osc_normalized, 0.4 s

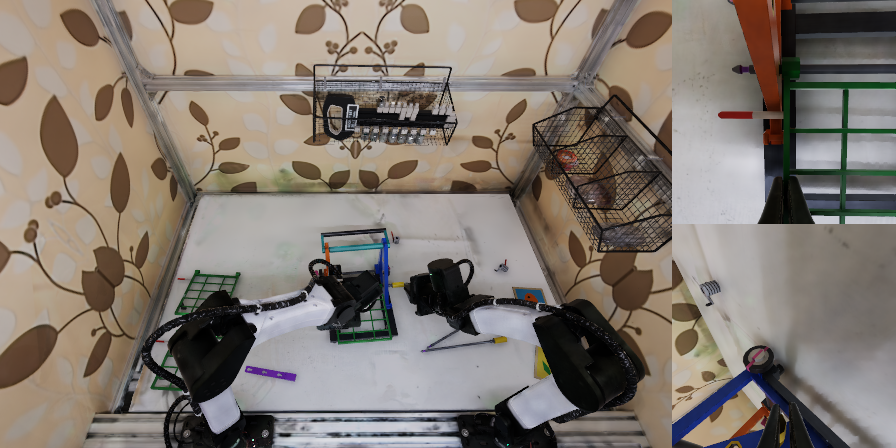R 339 -130 56, 63 38 -68, -72 -6 -70, 6. L 248 65 71, 36 4 -93, 8 -100 -2, 4. Camera -130 63 898, 63 0 -77, 0 -100 0

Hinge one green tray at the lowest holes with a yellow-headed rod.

[0.009, -0.002, 0.006, 0.009, -0.002, -0.014, 0.87, -0.006, 0.011, -0.009, 0.020, 0.034, -0.025, 0.60]
